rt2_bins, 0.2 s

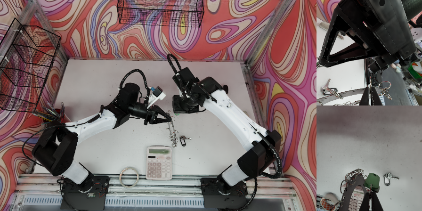R 279 -98 208, 23 21 -95, 10 -98 -19, 2. L 223 -48 225, -23 -96 -16, -76 7 64, 1. Camera -123 -5 932, 50 0 -87, 1 -100 1

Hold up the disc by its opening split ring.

0 141 120 119 124 130 144 255 127 127 128 128 128 127 255
